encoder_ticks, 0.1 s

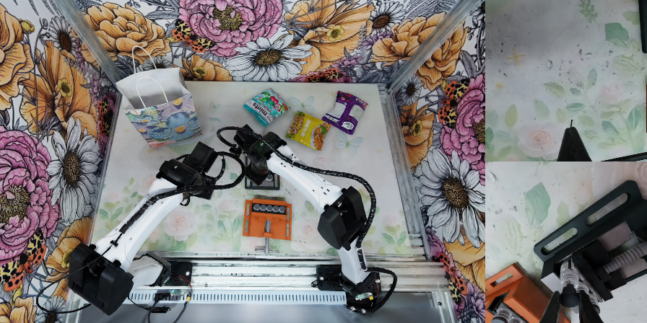R joints 43 129 113 -72 -1 -12, 323 0 80, 1 3 -100, 82 -58 -1, 18. L joints -26 85 66 -62 -3 -12, 260 179 125, 16 -3 -99, -25 -97 -1, 0. Camera 58 51 912, 35 0 -94, 4 -100 1
2535,3512,3336,1223,2035,1907,18,1750,3014,2800,1345,2019,1910,0

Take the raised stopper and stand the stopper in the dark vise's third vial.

2534,3509,3323,1232,2034,1908,13,1750,3014,2800,1345,2019,1910,0
